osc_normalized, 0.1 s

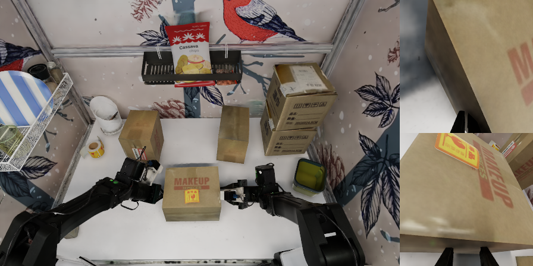R 271 -133 99, 30 85 -43, 86 -5 50, 27. L 273 95 101, 24 -57 -79, -41 -79 45, 0. Camera -116 -43 909, 65 -2 -76, -4 -100 -1

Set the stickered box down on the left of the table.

[0.005, 0.111, 0.018, 0.003, -0.005, 0.007, 0.40, -0.006, 0.110, 0.008, 0.002, 0.011, 0.036, 1.00]
